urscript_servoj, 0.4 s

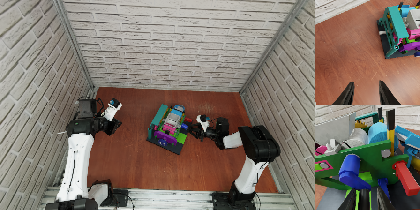R joints 6 111 36 47 -60 -11, 359 -119 81, 34 91 -23, 89 -39 -23, 33. L joints 10 64 66 -57 27 33, 285 274 252, 57 -36 -73, -53 -85 0, 38. Camera -111 93 905, 61 -2 -79, 2 -100 4
servoj([0.1116, 1.9318, 0.6345, 0.8278, -1.0522, -0.1948]) # right
rq_move(163) # right
servoj([0.1681, 1.1157, 1.1475, -0.9901, 0.4688, 0.5775]) # left
rq_move(151) # left

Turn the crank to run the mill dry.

servoj([-0.0432, 1.7452, 0.6165, 0.4522, -1.1631, -0.3931]) # right
rq_move(162) # right
rq_move(149) # left
